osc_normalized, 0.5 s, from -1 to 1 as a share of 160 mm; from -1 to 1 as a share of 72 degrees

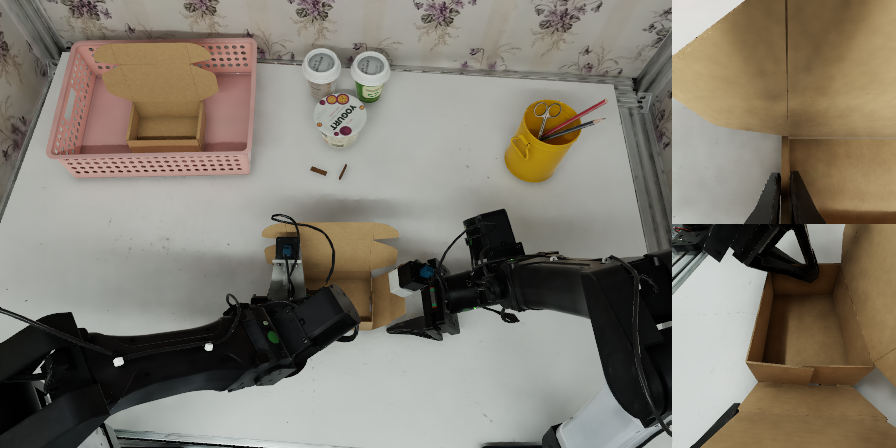R 231 -93 27, -6 86 -51, 100 4 -5, 57. L 250 62 41, 66 1 -75, -1 -100 -2, 5. Camera -24 -2 842, 44 0 -90, -1 -100 0

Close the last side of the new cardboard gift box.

[-0.010, 0.026, 0.067, 0.000, 0.000, -0.001, -0.02, -0.008, -0.005, 0.005, 0.000, 0.000, 0.000, 1.00]
